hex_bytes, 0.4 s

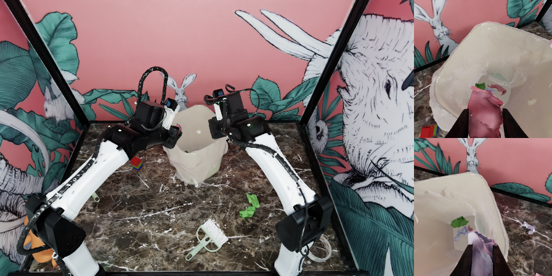R 42 597 551, -25 66 71, 94 0 34, 22. L -113 617 529, 37 66 66, 88 -1 -47, 37. Camera 912, 0 78 63, 100 0 0

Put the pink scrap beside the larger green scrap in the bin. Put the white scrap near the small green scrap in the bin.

85E7538D57C07D47F6D6F8357D193F7B17B784EAE2
